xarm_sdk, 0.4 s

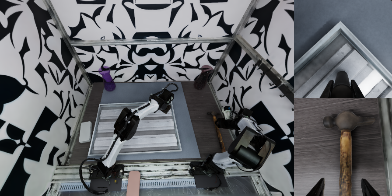R 267 -463 64, 44 5 -89, -10 -99 -10, 52. L 405 -87 64, 35 -32 -88, -68 -73 0, 23. Camera -101 72 880, 60 -2 -80, -3 -100 0
right.set_servo_cartesian([266.6, -463.0, 63.9, -173.6, -25.8, -8.5])
right.set_gripper_position(485)
left.set_servo_cartesian([405.4, -86.8, 64.0, -179.8, -28.7, -42.9])
left.set_gripper_position(219)

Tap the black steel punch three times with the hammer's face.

right.set_servo_cartesian([266.7, -462.9, 64.0, -173.6, -25.8, -8.5])
right.set_gripper_position(489)
left.set_servo_cartesian([403.9, -92.5, 64.9, -179.7, -29.9, -44.5])
left.set_gripper_position(85)
